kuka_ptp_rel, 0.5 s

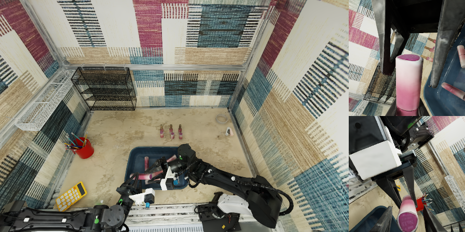R joints 44 66 33 23 -58 -62, 130 14 252, -20 98 -8, 58 19 79, 44. L joints -95 51 22 19 -70 58, 142 65 231, 91 -41 -8, -22 -32 -92, 24. Camera -116 -48 911, 65 -10 -75, -14 -99 2

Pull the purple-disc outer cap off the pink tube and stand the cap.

R: PTP_REL {A1 0.01, A2 0.30, A3 0.20, A4 -0.03, A5 -0.41, A6 -0.06}
R: GRIP(0.0)
L: PTP_REL {A1 0.00, A2 0.00, A3 0.00, A4 0.06, A5 -0.08, A6 -0.02}
L: GRIP(0.0)
